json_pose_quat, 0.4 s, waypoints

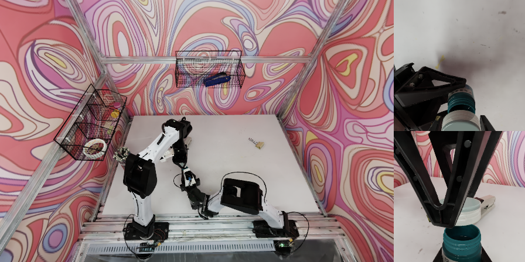R 262 127 85, 94 33 -1, 33 -94 2, 32. L 276 138 138, -22 -9 -97, 98 0 -22, 34. Camera -124 67 892, 64 -1 -77, -1 -100 0
{"right": {"position": [0.262, 0.127, 0.085], "rotation": [0.111, -0.701, -0.125, -0.694], "gripper": 0.032}, "left": {"position": [0.276, 0.138, 0.138], "rotation": [0.048, -0.697, -0.707, 0.110], "gripper": 0.034}}

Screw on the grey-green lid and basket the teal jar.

{"right": {"gripper": 0.000}, "left": {"position": [0.276, 0.136, 0.130], "rotation": [0.060, -0.697, -0.706, 0.109], "gripper": 0.022}}
